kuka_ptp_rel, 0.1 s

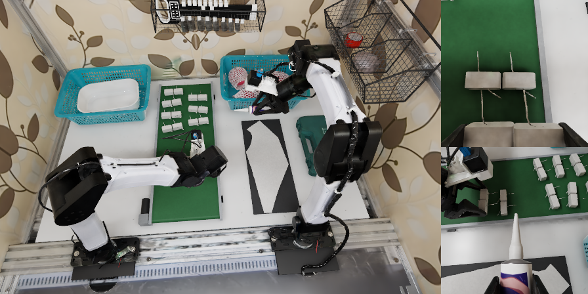R joints 1 102 103 -84 -42 -80, 337 -183 248, 6 68 -73, 100 -10 -1, 25. L joints -64 101 61 -24 -33 -57, 260 -7 75, 65 -10 -76, -2 -99 11, 76. Camera -161 -40 851, 52 -3 -85, -7 -100 0

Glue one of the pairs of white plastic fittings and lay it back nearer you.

R: GRIP(0.0)
L: PTP_REL {A1 -0.02, A2 0.46, A3 -0.23, A4 0.35, A5 -0.03, A6 0.08}
L: GRIP(60.4)
